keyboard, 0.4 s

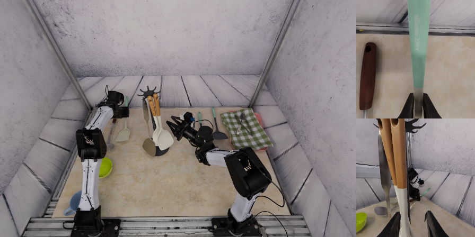R -34 622 543, -80 -20 57, 57 3 82, 30. L -345 824 773, 9 83 55, 99 -10 0, 11. Camera 891, 0 74 67, 100 0 0

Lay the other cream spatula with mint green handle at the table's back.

R> a6 r5 s6 i3 q2 j1 L> f9 w2 x5
